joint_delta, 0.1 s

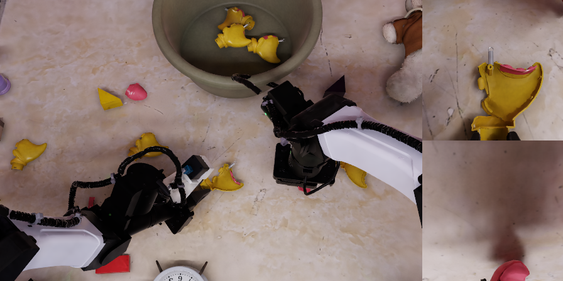R joints 34 105 65 -51 0 41, 258 -127 32, -2 -1 -100, -13 -99 1, 6. L joints -41 91 18 37 9 8, 241 57 29, 48 -64 -60, -80 -60 0, 22. Camera -7 -1 850, 39 4 -92, 2 -100 -4

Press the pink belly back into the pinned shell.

R500500500501500500497 L502499499498506499494
